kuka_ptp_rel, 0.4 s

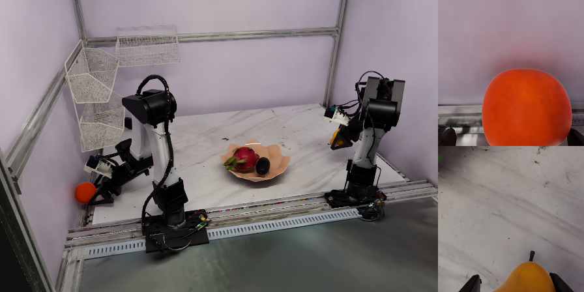R joints -35 67 43 -63 -34 -87, 202 -320 101, 36 43 -83, 80 -60 3, 58. L joints 31 95 19 29 -48 -34, 180 558 16, -1 86 -50, 100 -3 -7, 92. Camera -787 325 742, 84 -17 -51, -20 -98 0

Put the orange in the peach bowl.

R: PTP_REL {A1 14.77, A2 -4.22, A3 -2.92, A4 7.94, A5 -3.04, A6 12.35}
R: GRIP(51.9)
L: PTP_REL {A1 3.29, A2 4.70, A3 1.26, A4 5.71, A5 2.75, A6 2.90}
L: GRIP(92.6)
